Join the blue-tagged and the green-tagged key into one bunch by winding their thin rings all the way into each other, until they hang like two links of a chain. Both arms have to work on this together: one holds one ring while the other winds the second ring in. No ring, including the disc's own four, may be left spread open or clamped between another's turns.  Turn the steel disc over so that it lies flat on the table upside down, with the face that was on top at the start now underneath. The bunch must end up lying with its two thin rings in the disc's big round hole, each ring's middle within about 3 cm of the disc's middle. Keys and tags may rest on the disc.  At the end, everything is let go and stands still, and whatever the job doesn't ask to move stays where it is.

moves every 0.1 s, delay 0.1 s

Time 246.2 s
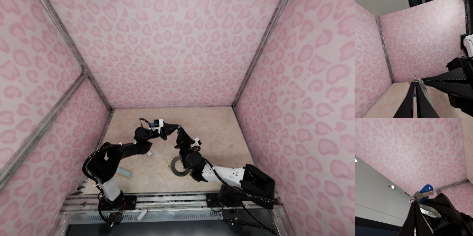C550 R504644353483478596441580508001 L501644357594469513518517403012

R500507501 L500501498
R500506501 L500503499
R505495499501502503500 L496508509496498502500
R511481498504504509500 L492510518494495503500
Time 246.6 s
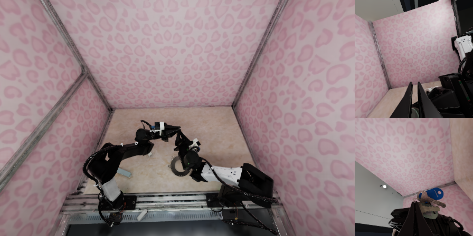C550 R501652354478486597450587501001 L504641351594467503511523403011

R513479498504504510500 L492510519493494503500
R512479498504504510500 L494510516493495503500
R511481498504504509500 L492510510495497502500
R508486499503503507500 L489508505497497501500
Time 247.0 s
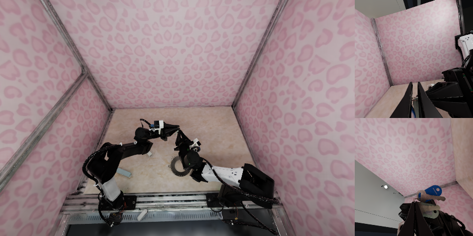C550 R503649353480483597446584504001 L502643355595470507514520403011

R504492500502502504500 L489506502
R502495500 L489504499499499502500
R500497500 L490500496500499503500
R499498500 L489499495500499505500
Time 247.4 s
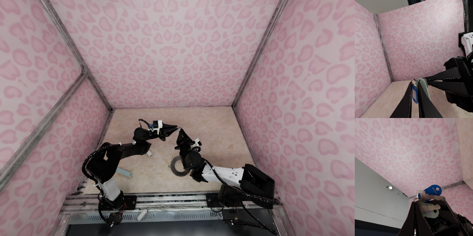C550 R504647353483481597443582506001 L499646356595472511516517403011

R498499500 L490501495500499507500
L491505496499500508500
L492508497499500508500
L495510497498500507500
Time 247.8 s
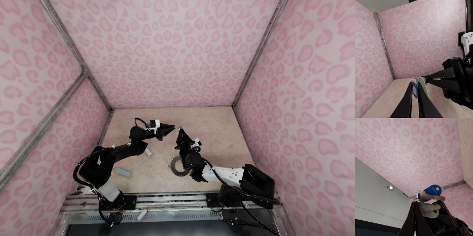C550 R504646353483480597442581506001 L495645356596477513517518403011

L498509497499501505500
L500507496499501503500
L500505497
L500503497
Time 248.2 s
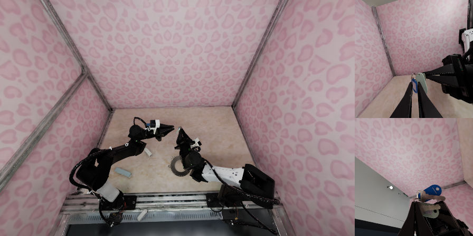C550 R504646353483480597442582507001 L495646356597481514517517403011

L499502496
L499501496
L499499497
L500498498
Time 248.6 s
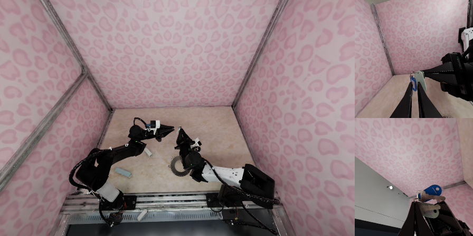C550 R504646353483480597443582507001 L495647355597482513516517403011

hold
hold
hold
R500505497496498494500 L488503499498494502500
R500509494492497489500 L476505499496487504500
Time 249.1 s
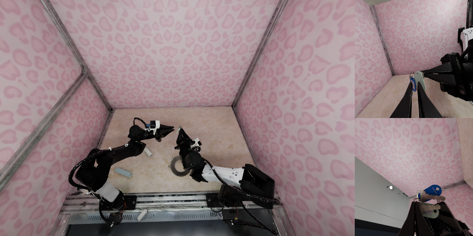C550 R504647353483481597444583506001 L494647354597482513516517403011

R501512490489495485500 L466507500494481505500
R500513489487494484500 L464506504494477506500
R498519490486493481500 L465513509491475507500
R497525490485493479500 L465519512488474507500
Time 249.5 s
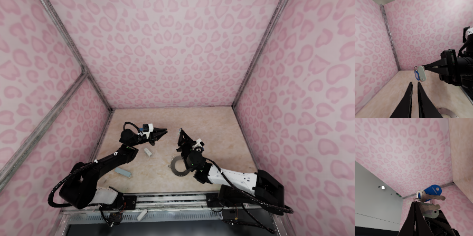C550 R505647350477493597455589496001 L483646351594486531533516407011

R498528489485492478500 L464522516487474507500
R499528488485491478500 L462523518486474506500
R500525488486491478500 L462523520486473506500
R500524488486490479500 L461523520485473505500
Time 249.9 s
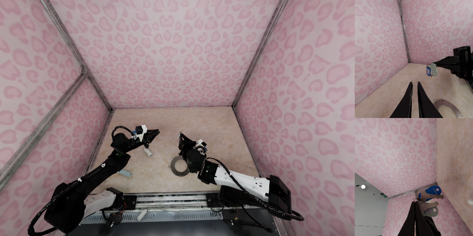C550 R504652347469510595476595482001 L471649352584494553554510416011

R501524487486490479500 L461522520485473505500
R502524486487489478500 L459522520485473504500
R504524486488489477500 L459522520485473503500
R504523487489488477500 L458523519485473502500
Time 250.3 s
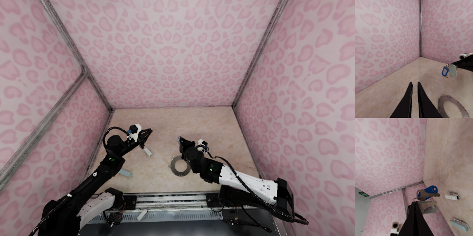C550 R503657343462528588497595469001 L459651356568504573573504431011

R505522487489488478500 L459522518488481502500
R505520487490487478500 L458520517491488501500
R507519487490487478500 L471516512494494500500
R507519488491486478500 L490511505496499499500
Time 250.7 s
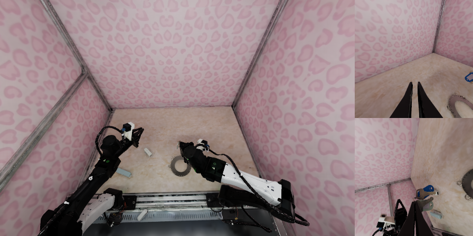C550 R503662338458544579521590461001 L444656361552511585585500448011

R506521488491485478500 L504507500497503499500
R506523488491485478500 L506505500498503499500
R505523489491484478500 L505504501498502499500
R505522489491484478500 L505504501
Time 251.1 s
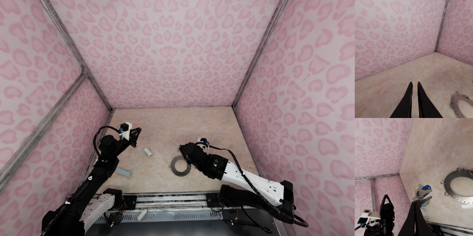C550 R504666334456559568545580460001 L444657361553512584585500447011

R505521490492483479500 L504504501
R505521489492482479500 L503502501
R506521489492482479500
R506520489492481480500
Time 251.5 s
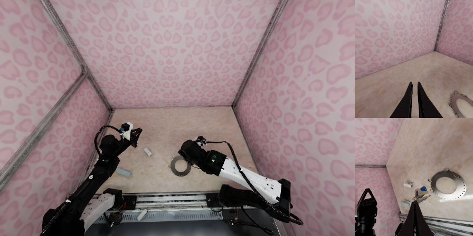C550 R504671331458572555566566464001 L445658361554513583584499446011

R506519489492481481500 L501498500
R507520489493481481500 L501497500
R506519489493480481500 L500498500
R507519489493480481500 L499498500
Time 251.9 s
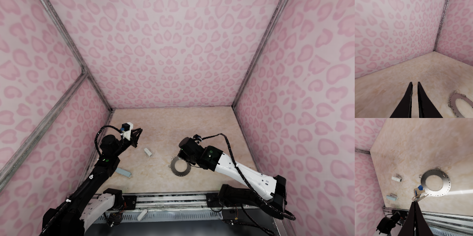C550 R505676328463583542583550475001 L445658361554513583584498446011

R507518490492480481500
R508518490492479482500
R508518489492479482500
R509519489492479482500
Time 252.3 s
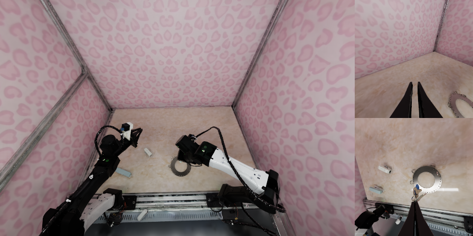C550 R505681325470591529594534491001 L445658361554513583584498446011

R509518488492478483500
R509518489492478483500
R509517488491478483500
R509517489491478483500
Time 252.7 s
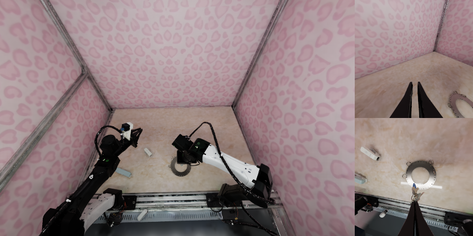C550 R506685322479596516598519511001 L445658361554513583584498446011

R510517488491478483500
R511517488491478483500
R511516488491479484500
R510514488491481486500
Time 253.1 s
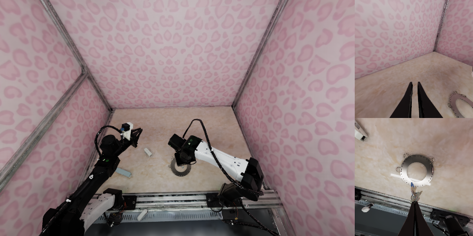C550 R507689321491599506595507531001 L445658361554513583584498446011

R510512488492483487500
R510511489494489491500
R509511490495494493500
R509511490497498495500
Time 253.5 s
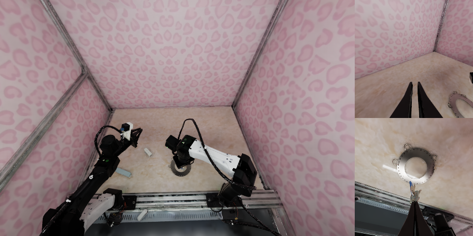C550 R508692319497600502590502544001 L445658361554512583584498446011

R510512490497499495500
R510511491497500495500
R508508494498501496500
R507506496498501497500
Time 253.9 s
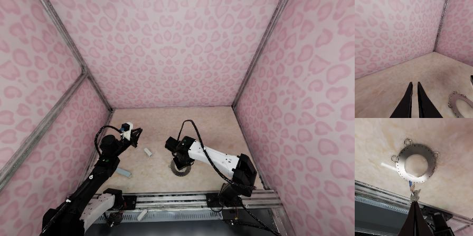C550 R508693317499600500589501546001 L445658361554512583584498446011

R507506496498501497500
R507506496498501497500
R507506497498501497500
R505504498
R504502499
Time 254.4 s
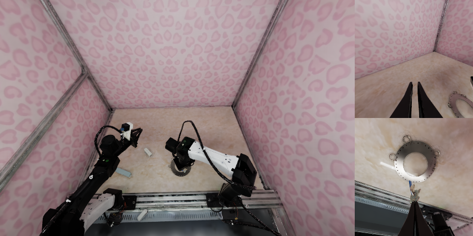C550 R509694317501600499589500546001 L445658361554512583584498446011

R503501499
R503501499
R502500499
R502500499
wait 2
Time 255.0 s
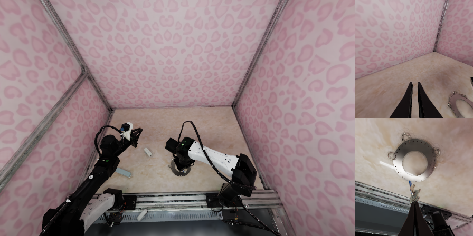C550 R510694316501600499589499546001 L445658361554512583584498446011

hold
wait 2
R501508497
R503517494
R502522496
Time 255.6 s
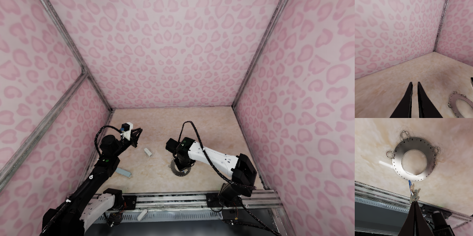C550 R512697315504600497589498545001 L445658361554512583584498446011

R496520501502500503500
R488515510504500505500
R485514515504500505500
R484515520503500504500
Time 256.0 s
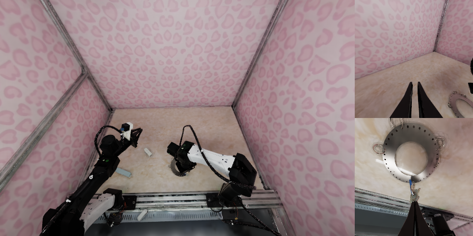C550 R512703315504600497589498545001 L445658361554512583584498446011

R484518522502499503500
R485518524502499503500
R483516526503498504500
R483515525503498504500
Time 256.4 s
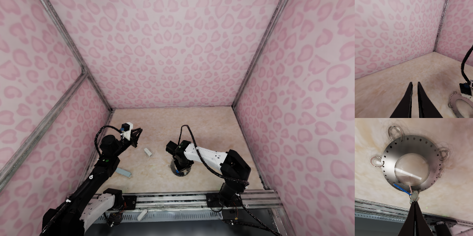C550 R510709320505600496590497543001 L445658361554512583584498446011

R482512524503497504500
R483507521503497504500
R484505519503497504500
R487505517503498504500
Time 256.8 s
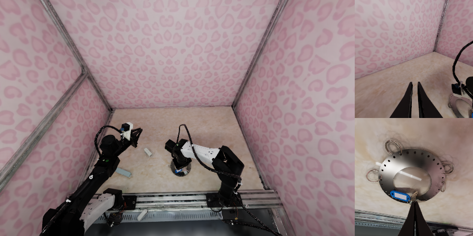C550 R507714324505600496590497544001 L445658361554512583584498446011

R488505515503498504500
R489504513503498504500
R489504512503498503500
R490505512502498503500
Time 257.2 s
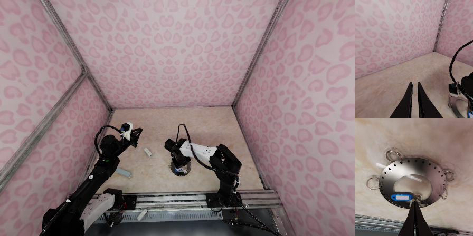C550 R506716326504600497590498544001 L445658361554512583584498446011

R491505511502499503500
R491503511502499503500
R491502510503498503500
R491502509502498503500
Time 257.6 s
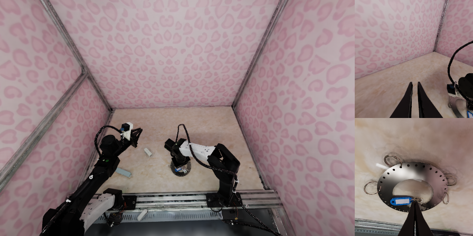C550 R506717327504600497590498544001 L445658361554512583584498446011

R492501508502498503500
R492500508502498503500
R493499507502499503500
R493499507502499503500
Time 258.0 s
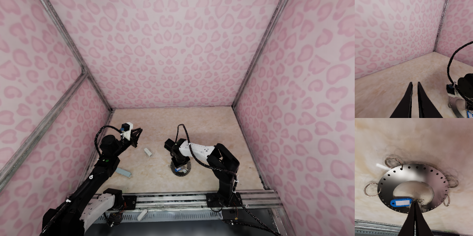C550 R505718327504600497590498544001 L445658361554512583584498446011

R493500507502499502500
R494500506
R495499505
R497499503
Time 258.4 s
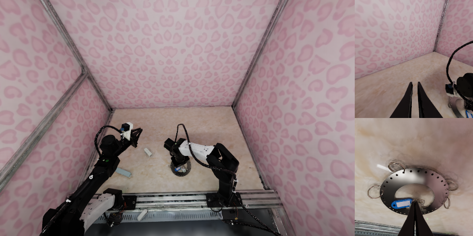C550 R504718329502600498589499545001 L445658361554512583584498446011

hold
hold
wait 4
R501500499500500500514
R501500499500500500514
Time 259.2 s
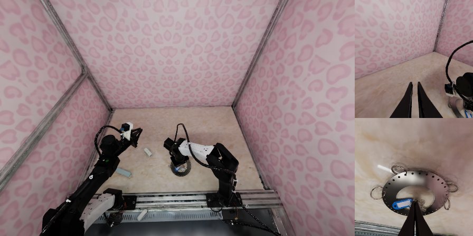C550 R503718329502600499589499545004 L445658361554512583584498446011

R501500499500500500510
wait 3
R501499499
R500497499
R500489499
R501480499
R503464494
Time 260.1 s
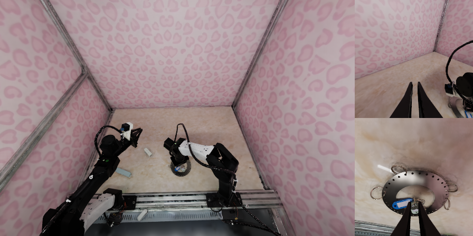C550 R503717329502600498589499545014 L445658361554512583584498446011

R506452488
R512444476
R518443466
R516461470
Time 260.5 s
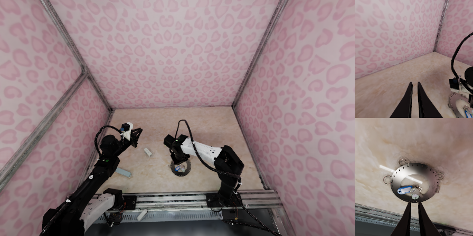C550 R505703326499600500589500546014 L445658361554512583584498446011

R512478480498501498500
R508492491498502497500
R504496494498501498500
R502496495
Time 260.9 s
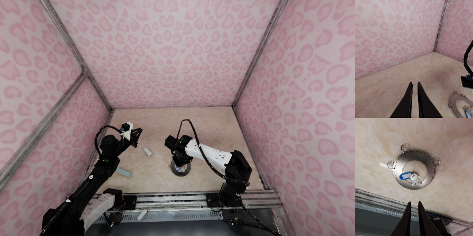C550 R507698322501600499589500546014 L445658361554512583584498446011

R501496496
R500496497
R500497498
R500498499
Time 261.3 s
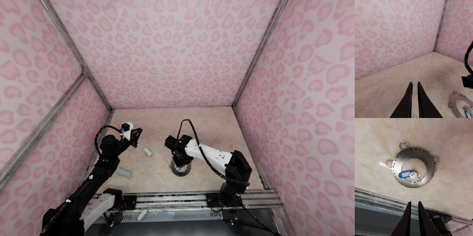C550 R508697321502600498589499545014 L445658361554512583584498446011

hold
hold
hold
hold
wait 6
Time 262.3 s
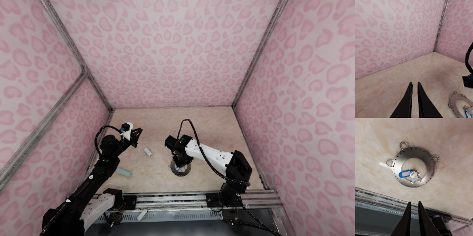C550 R508697321502600499589499545014 L445658361554512583584498446011

hold
hold
hold
hold
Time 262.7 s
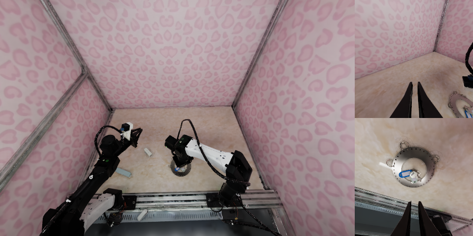C550 R508697321502600499589499545014 L445658361554512583584498446011

done
